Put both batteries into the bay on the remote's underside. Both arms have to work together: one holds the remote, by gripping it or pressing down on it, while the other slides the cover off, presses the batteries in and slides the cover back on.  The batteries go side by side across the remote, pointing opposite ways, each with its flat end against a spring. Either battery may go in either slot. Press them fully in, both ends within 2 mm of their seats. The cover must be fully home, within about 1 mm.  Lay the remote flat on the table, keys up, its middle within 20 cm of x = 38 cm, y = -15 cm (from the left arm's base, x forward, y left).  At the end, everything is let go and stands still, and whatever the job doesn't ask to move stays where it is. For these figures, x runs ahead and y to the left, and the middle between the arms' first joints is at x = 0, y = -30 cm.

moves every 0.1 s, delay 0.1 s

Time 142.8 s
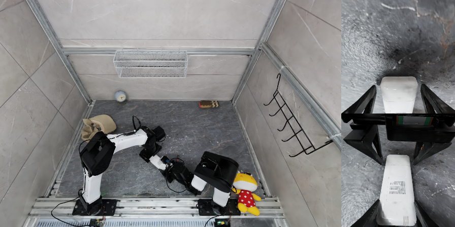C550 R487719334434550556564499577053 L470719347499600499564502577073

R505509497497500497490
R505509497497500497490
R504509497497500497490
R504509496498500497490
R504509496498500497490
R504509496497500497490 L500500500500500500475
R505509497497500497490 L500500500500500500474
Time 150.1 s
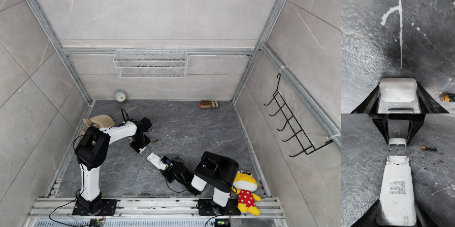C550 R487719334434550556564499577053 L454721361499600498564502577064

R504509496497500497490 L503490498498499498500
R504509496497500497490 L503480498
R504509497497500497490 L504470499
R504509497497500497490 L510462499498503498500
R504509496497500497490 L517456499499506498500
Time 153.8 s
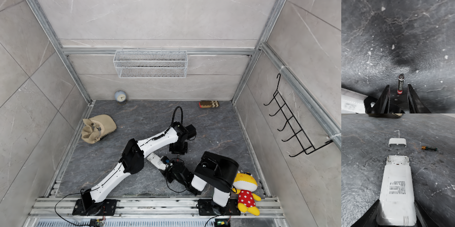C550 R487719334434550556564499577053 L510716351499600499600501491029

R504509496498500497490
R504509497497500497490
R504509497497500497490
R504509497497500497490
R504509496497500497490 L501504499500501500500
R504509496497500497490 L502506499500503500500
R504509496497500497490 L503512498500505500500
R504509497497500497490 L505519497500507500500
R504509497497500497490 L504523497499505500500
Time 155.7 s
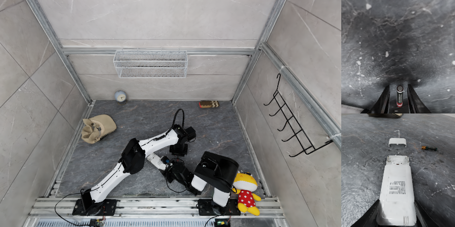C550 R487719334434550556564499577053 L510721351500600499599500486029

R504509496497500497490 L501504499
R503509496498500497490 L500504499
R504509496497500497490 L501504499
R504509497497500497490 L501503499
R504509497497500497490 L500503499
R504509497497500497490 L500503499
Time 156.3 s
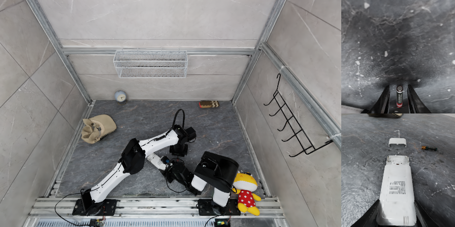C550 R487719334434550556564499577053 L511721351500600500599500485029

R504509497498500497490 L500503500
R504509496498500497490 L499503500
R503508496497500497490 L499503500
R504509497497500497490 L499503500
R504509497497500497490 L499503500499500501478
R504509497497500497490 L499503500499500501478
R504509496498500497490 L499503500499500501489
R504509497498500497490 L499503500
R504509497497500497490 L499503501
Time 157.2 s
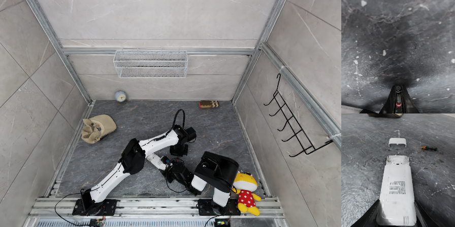C550 R487719334434550556564499577053 L511721350500600499599500485009

R504509497498500497490 L499503501
R504509497497500497490 L499503500
R504509497498500497490 L498503500
R504509497498500497490 L498503500
R503509496498500497490 L498503499
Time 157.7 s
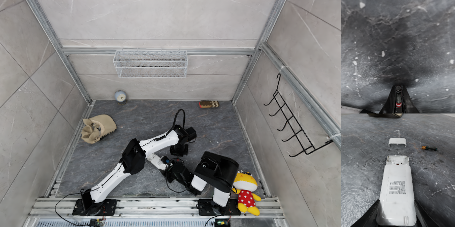C550 R487719334434550556564499577053 L511721351500600499599500485009

R504509497497500497490 L498499499
R504509497497500497490 L498494499
R504509497497500497490 L498484500
R504509496498500497490 L498473499
R504509496498500497490 L494464501501501499500
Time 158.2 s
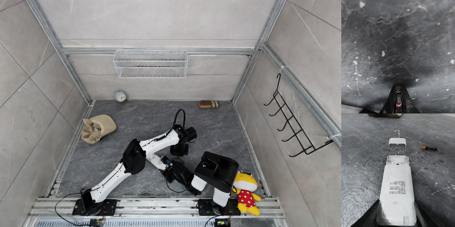C550 R487719334434550556564499577053 L511721351499600498599500485009

R504509497498500497490 L488459502501502499500
R504509497497500497490 L470464506503508497500
R504509497497500497490 L455462513505513494500
R504509497498500497490 L440462520509519490500
R504509496498500497490 L444461531514523484500
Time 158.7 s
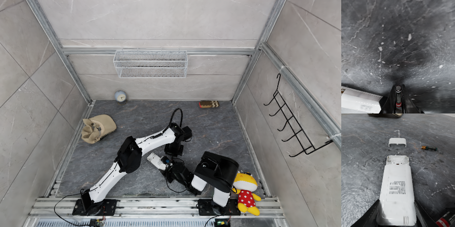C550 R487719334434550556564499577053 L499717348493600493597505476009

R504509497498500497490 L448468525519529482500
R504508497498500497490 L451475514521534484500
R504509497498500497490 L463485506521532486500
R504509497498500497490 L476489506520529488500
R504509497498500497490 L494494512518520489500
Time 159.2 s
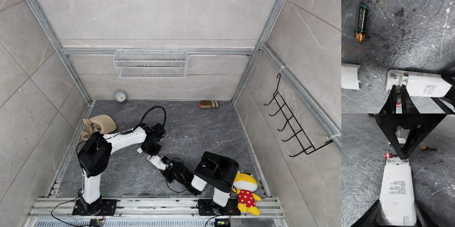C550 R487719334434550556564499577053 L471714349504600502586498448009

R504509497498500497490 L503498514514512491500
R504509497498500497490 L508494517512506492500
R504509497497500497490 L508490515510503493500
R504509497498500497490 L507489514509501494500
R504509497498500497490 L506489514509500494500
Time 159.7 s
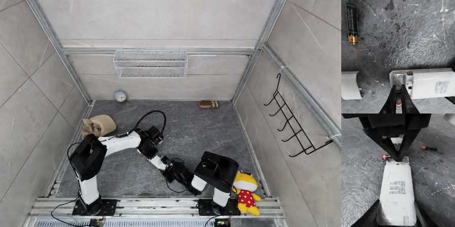C550 R487719334434550556564499577053 L470717349509599507577497436009

R504509497498500497490 L504489513508500495500
R504509497498500497490 L504489513508499495500
R504508497498500497490 L504489513508499495500
R504509497497500497490 L503490511507499496500
R504509497497500497490 L501493508504499498500
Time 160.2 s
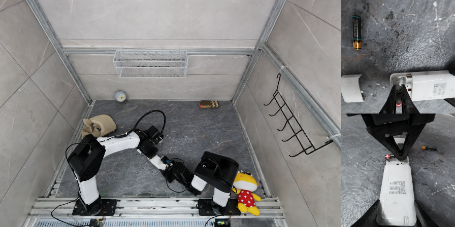C550 R487719334434550556564499577053 L471716351513598512577497436009

R504509497497500497490 L500495502
R504509497498500497490 L500498497
R503509496498500497490 L500498496
R503509496498500497490 L500498496
R504509497497500497490 L500498496
R504509497497500497490 L500499496
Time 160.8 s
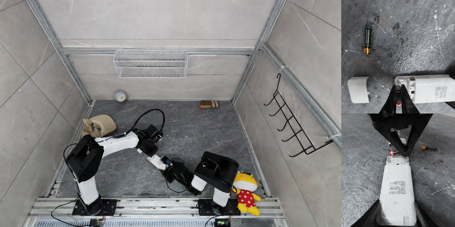C550 R487719334434550556564499577053 L471715353514598515577499437009

R504508497498500497490 L500499497
R504509497498500497490 L501499498
R504509497497500497490
R504509497497500497490 L502498501
R504509497497500497490 L502498502
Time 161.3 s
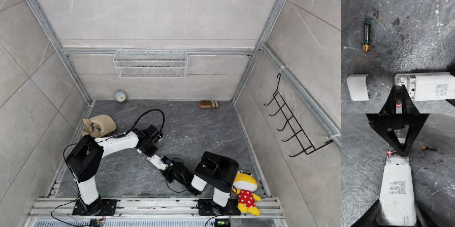C550 R487719334434550556564499577053 L470715352513598514577499437009

R503509496498500497490 L502498502
R503508496498500497490 L502499502
R503508497497500497490
R504508497497500497490
R504509497498500497490 L501500500501500499500
R504509497498500497490 L501501500502500498500
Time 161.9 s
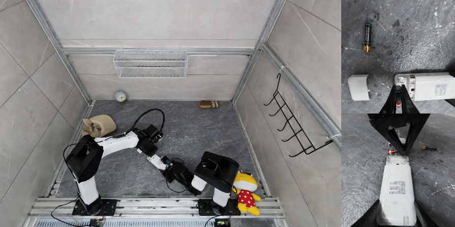C550 R487719334434550556564499577053 L470714352513598514577499437009

R503509497498500497490 L502502499505500497500
R504508497498500497490 L502503498506500495500
R504509497498500497490 L501506497506500496500
R504509497498500497490 L501507498505500497500
R504508497498500497490 L502508500504499498500
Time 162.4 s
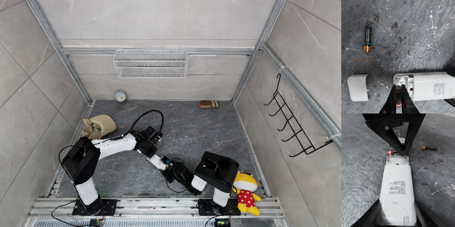C550 R487719334434550556564499577053 L471714352518597519577499436009

R504508497498500497490 L501509500503499499500
R504509497498500497490 L500509500
R504508497498500497490 L499509499
R504509497498500497490 L498509498
R504508497498500498490 L497509497
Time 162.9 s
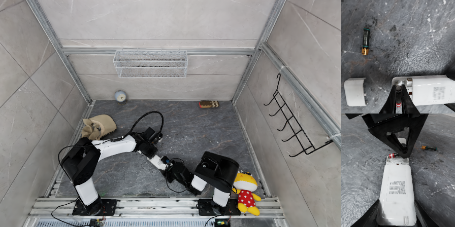C550 R487720334434550556564499577053 L472715352520596521577498436009

R504508497498500497490 L496508497
R504509497498500497490 L495508496
R503509497498500497490 L496507497
R503508497498500497490 L496506497
R503508497498500497490 L497505498
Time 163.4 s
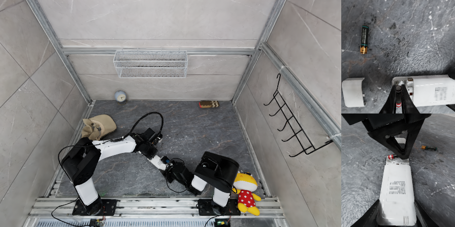C550 R487720334434550556564499577053 L471716352520596521577498436009

R503508497498500497490 L497505498
R503508497498500497490 L498504498
R503509497498500497490 L499503499
R503509497498500497490 L498502499
R503509497498500497490 L498502499
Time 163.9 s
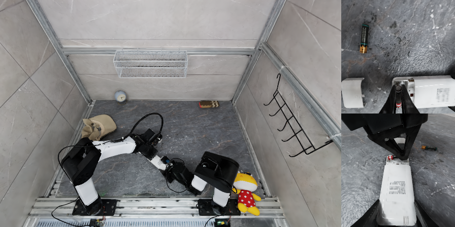C550 R487720334434550556564499577053 L471717352519596522577499436009

R503508497498500497490 L498502499
R503508497498500498490 L498502499
R503508497498500497490 L498502499
R503508497498500497490 L498502499
R503508497498500497490 L498502499
R503509497498500497490 L499501499
R503508497498500497490 L499501499
R503508497498500498490 L499501499
R503508497498500497490 L499501499499500500506
R503508497498500497490 L499501499499500500506
R503508497498500498490 L500501499499500500505
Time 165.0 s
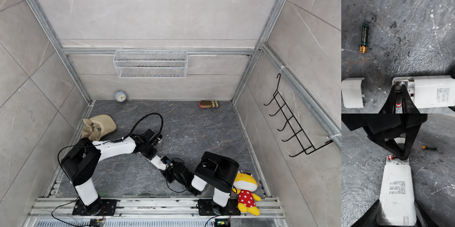C550 R487720334434550556564499577053 L471717351519596522577499436012

R503509497498500497490 L502500500
R503508497498500497490 L503497501
R503508497498500497490 L503495502
R503508497498500497490 L502493502496500503500
R503508497498500498490 L502490503492500506500
R503508497498500497490 L503490504486500511500
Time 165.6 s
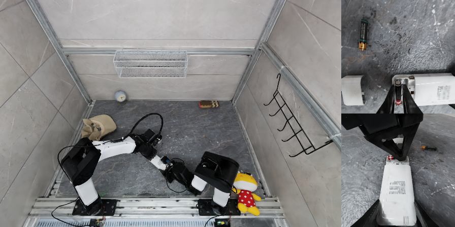C550 R487720334434550556564499577053 L471716351518596520577499436014

R503508497498500498490 L502495502481500515500
R503508497498500498490 L496502497481500516500
R503508497498500497490 L490505491483500514500
R503508497498500497490 L487505488487500510500
R503508497498500497490 L490503491491500507500
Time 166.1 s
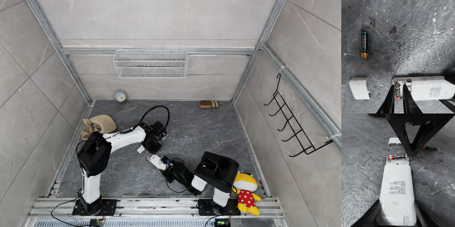C550 R487720334434550556564499577053 L473713354504600506577500437014

R503508497498500497490 L495502496495500503500
R503508497498500497490 L498502499496500502500
R503508497498500498490 L500502501
R503508497498500497490 L500502502
R503508497498500497490 L501503501
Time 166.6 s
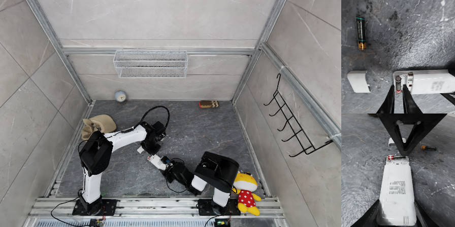C550 R487720334434550556564499577053 L471713352500600501577501437014

R503508497498500498490 L500502500
R503508498498500498490
R503508497498500498490
R503508497498500497490
R503508497498500497490
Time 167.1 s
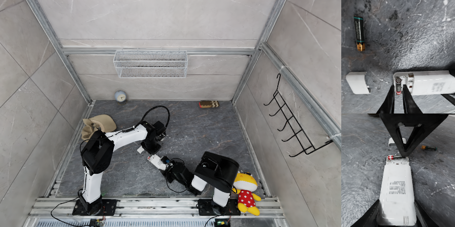C550 R487720334434550556564499577053 L471714352499600499577500437014

R503508497498500498490
R503508497498500498490
R503508498498500498490 L500500500501500500493
R503508497498500498490 L500500500501500500493
R503508497498500497490 L500501500
R503508497498500498490 L500502500
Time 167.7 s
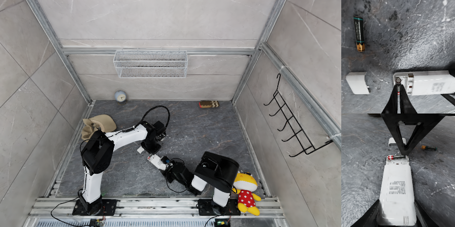C550 R487720334434550556564499577053 L471714352499600499577500437005

R503508497498500497490 L499504500
R503508497498500497490 L499505501
R503508497498500498490 L499507500
R503508497498500498490 L498509499500500500500
R503508497498500497490 L498512498
R503508497498500498490 L497514497
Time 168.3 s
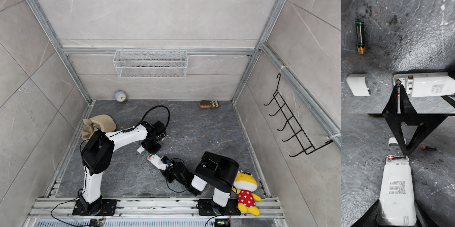C550 R487720334434550556564499577053 L472714353501600500577500437005

R503508497498500497490 L496514497498500501500
R503508498498500497490 L496514496
R503508497498500497490 L495515496497500502500
R503508497498500497490 L495517495497500503500
R503508498498500498490 L494518494497500503500
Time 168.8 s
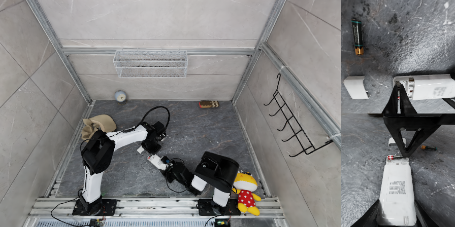C550 R487720334434550556564499577053 L472716353501600500577499437005

R503508498498500498490 L494518494496500504500
R503508497498500498490 L494518494496500504500
R503508497498500497490 L494518494496500504500
R503508497498500497490 L493517494496500504500
R503508497498500498490 L493517494497500504500
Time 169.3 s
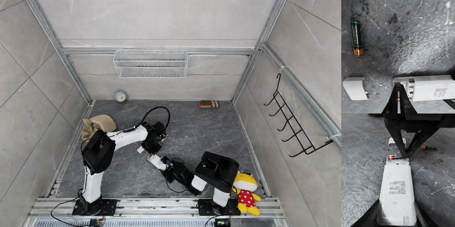C550 R487720334434550556564499577053 L472716353501600500577499437005

R503508497498500498490 L494517494497500503500
R503508498498500498490 L493517494497500504500
R503508497498500497490 L494516494497500503500
R503508497498500497490 L494516494497500503500
R503508497498500498490 L494516494497500503500
R503508497498500497490 L494516494497500503500
R503508497498500498490 L494516494497500503500
R503508497498500498490 L494516494497500503500
R503508498498500498490 L493516494497500503500
R503508497498500497490 L494516494497500503500
R503508497498500498490 L494516494497500503500
R503508497498500498490 L493516494497500503500
R503508497498500498490 L494516494497500503500
R503508497498500497490 L494516494497500503500
R503508497498500497490 L493516494497500503500
R503508498498500498490 L494516494497500503500
R503508497498500498490 L494516494497500503500
R503508497498500498490 L494516494497500504500
R503508497498500498490 L494516494496500504500
R503508497498500498490 L495516495496500504500
R503508498498500498490 L495516495496500504500
R503508497498500497490 L495512495497500503500
R503508497498500497490 L495512495497500503500
R503508497498500497490 L495512495497500503500
R503508498498500497490 L495512495497500503500
R503508498498500497490 L495512495497500503500
R503508498498500497490 L496512495497500503500
R503509497498500497490 L495512495497500503500
R503508497498500497490 L495512495497500503500
R503508497498500497490 L496512495497500503500
R503509497498500497490 L496512495497500503500
R503509497498500497490 L495512495497500503500
R503508498498500497490 L495512495497500503500
R503508498498500497490 L495512495497500503500
R503508497498500497490 L495512495497500503500
R503509497498500497490 L495512495497500503500
R503508498498500497490 L496512495497500503500
R503508497498500497490 L495512495497500503500
R503509497498500497490 L495512495497500503500
R503509498498500497490 L495512495497500503500
R503509498498500497490 L495512495497500503500
R503508498498500497490 L496512495497500503500
R503508497498500497490 L496510496497500502500
R503508497498500497490 L497509496498500502500
R503509497498500497490 L498503498499500501500
R503509498498500497490 L500498500500500500500
R503508498498500497490 L500487500
R503508497498500497490 L501477501501500499500
R503508497498500497490 L501466501
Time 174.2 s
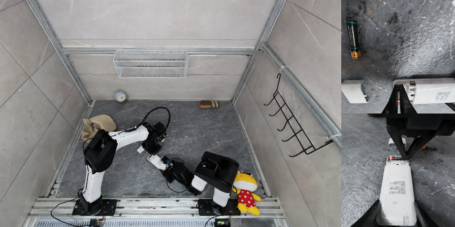C550 R487719334434550556564499577053 L472717353499600498577499437005

R503507498498500497490 L501455502
R502503498499500498490 L502453513501504500524
R502499499500500499490 L501454522501508501524
R501494499500500500490 L501466540499515504514
R500491500501500501490 L497482548495521508500
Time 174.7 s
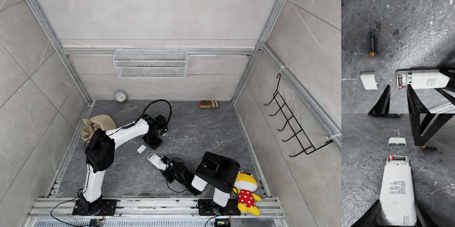C550 R488719333434551556564499577053 L474706359500600499575499434027

R499490501 L496500544493522509500
R497490502502500503490 L493507533493520508500
R496490503503500503490 L493507513494514507500
R495490503503500504490 L498503505496510504500
R495490503503500504490 L500497500498506502500
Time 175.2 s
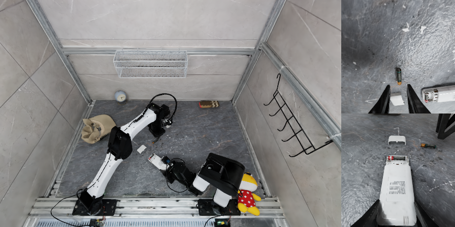C550 R489719333435553555564499577053 L476712378493600494561500421027

R495490504503500504490 L501493500500504501500
R495490504503500504490 L501489500
R495491503503500503490 L500487499
R496492503503500503490 L501486500
R496492503502500503490 L500486499
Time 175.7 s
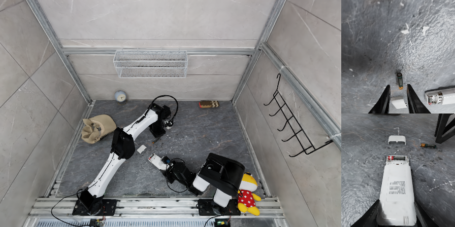C550 R489719333435553555564499577053 L476714378491599492558499418027

R496492503502500503490 L500486499
R496492503502500503490 L501487499
R496493503502500503490 L501488499
R496493503502500503490 L501489500
R496493503502500503490 L500490501
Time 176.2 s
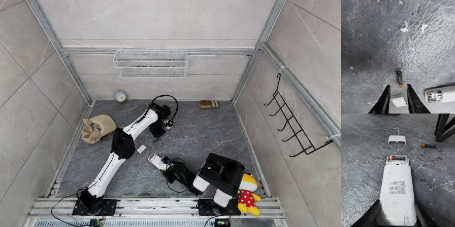C550 R489719333435553555564499577053 L476714378490599492558499418027

R496493503502500503490 L500491501
R496493503502500502490 L501491501
R496493502502500502490 L502492501
R496493502502500503490 L501492501
R496493503502500502490 L501492501
R496493503502500502490 L501495501
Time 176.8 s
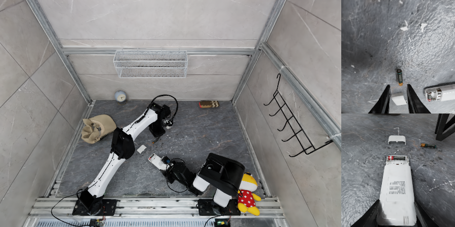C550 R489719333435553555564499577053 L476712378491599493557499418027

R496493503502500502490
R496493503502500502490 L500503500
R496493503502500502490 L500503500
R496493503502500502490 L500503500
R496494503502500502490 L500503500
R496494503502500502490 L500503500
R496494503502500502490 L500503500
R496494502 L500503500
R496494502 L500503500
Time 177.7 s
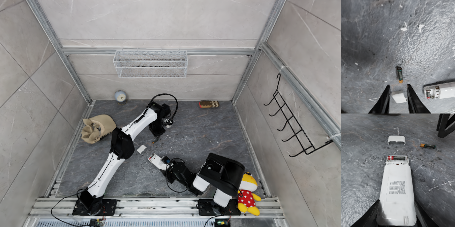C550 R489719333435552556564498577053 L476711378492599494557500418027

R497495501 L500503500
R497495501 L500503500
R498496500 L500503500
R498496500 L500502500
R498496500 L500502500
R498497500 L500503500
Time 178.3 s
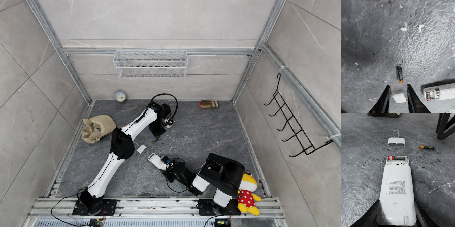C550 R488718333435551556564498576053 L476710378492599494557500418027

L500503499
L500503499
L500503499
L500503499
L500506499499499500500
L500508499499498500500
L499515498499496501500
L499521498499494501500
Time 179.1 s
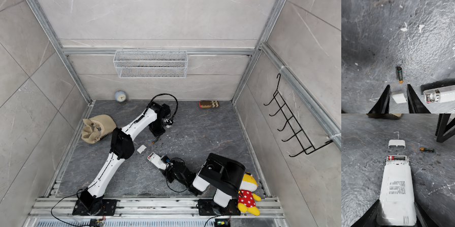C550 R488717333434550556564498577053 L476711378491599493558500418027

L500523499500492500500
L503519501502492499500
L504513503504493498500
L505506505504495497500
L505502505504496497500
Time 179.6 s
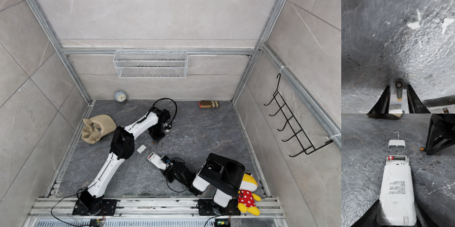C550 R488717333434550556564498577053 L474721376488599490563499422027

L504502504503497497500
L504502504503498497500
L504502504503498497500
L504502504503499497500
L504502504503499497500
